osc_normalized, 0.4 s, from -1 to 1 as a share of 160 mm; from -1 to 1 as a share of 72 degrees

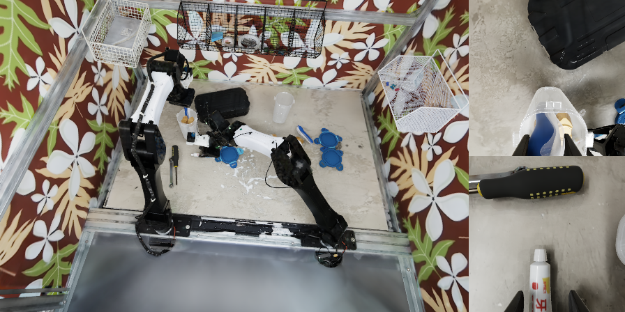R 314 206 27, -4 64 -77, 100 8 1, 38. L 439 270 183, 28 -7 -96, -19 -98 2, 26. Camera -178 43 944, 47 2 -88, 7 -100 2

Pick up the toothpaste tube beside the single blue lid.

[0.001, -0.008, -0.001, 0.001, -0.002, 0.003, 0.43, -0.038, 0.015, -0.240, 0.001, 0.004, 0.000, 0.53]
